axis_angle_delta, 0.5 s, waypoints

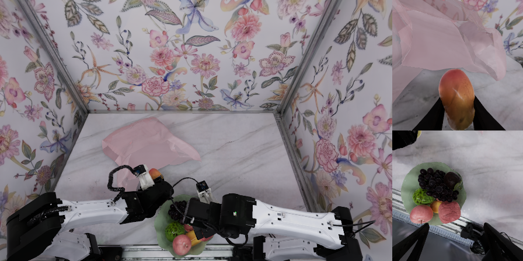R 90 -115 179, 34 11 -93, 40 -91 4, 94. L 267 94 97, 85 1 -53, 26 -88 40, 41. Camera -127 -62 884, 64 -1 -77, 0 -100 1

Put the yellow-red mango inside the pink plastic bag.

right position: -2.9 1.3 -1.9; rotation: -0.32 0.93 0.19 10.3
left position: 4.2 2.1 -2.0; rotation: -0.17 -0.28 0.95 18.8; gripper: 3.6
